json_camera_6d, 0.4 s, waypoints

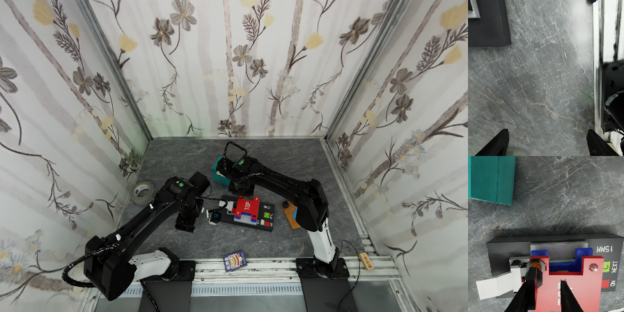R 40 162 859, 9 46 88, 97 15 -17, 31. L -164 255 759, -2 64 77, -20 75 -63, 80. Camera 908, 0 -63 -78
{"right": {"position": [0.040, 0.162, 0.859], "rotation": [0.211, -0.875, 0.437, 0.974, 0.149, -0.172], "gripper": 0.031}, "left": {"position": [-0.164, 0.255, 0.759], "rotation": [0.980, 0.163, -0.114, -0.199, 0.751, -0.630], "gripper": 0.080}}

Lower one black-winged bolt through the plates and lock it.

{"right": {"position": [0.050, 0.136, 0.831], "rotation": [0.185, -0.868, 0.461, 0.981, 0.137, -0.135], "gripper": 0.032}, "left": {"position": [-0.164, 0.255, 0.759], "rotation": [0.980, 0.163, -0.114, -0.198, 0.751, -0.630], "gripper": 0.080}}
